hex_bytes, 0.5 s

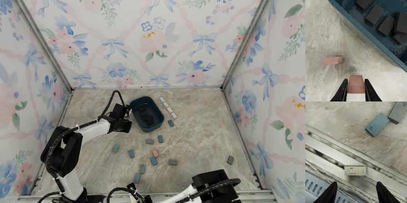R -61 863 101, -22 89 41, 87 0 48, 63. L -154 848 501, 19 87 45, 94 -3 -34, 23. Camera 907, 0 78 63, 100 0 0

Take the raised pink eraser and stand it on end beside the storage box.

7F880280D8008008004AE8007FF8007F87F9803E12
